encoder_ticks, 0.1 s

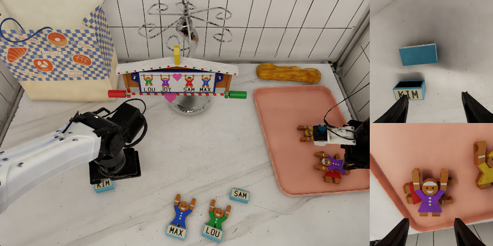R joints -21 107 82 -64 0 -95, 324 -429 78, 0 0 -100, 96 -27 0, 61. L joints -29 100 66 -53 -8 -40, 287 172 51, 11 10 -99, 19 -98 -8, 70. Camera 4 5 714, 56 -1 -83, -1 -100 1
1805,3270,2986,1316,2044,962,61,1717,3186,2796,1446,1957,1595,70

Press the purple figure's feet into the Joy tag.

1805,3270,2986,1316,2044,962,60,1759,3158,2785,1507,1945,1615,70
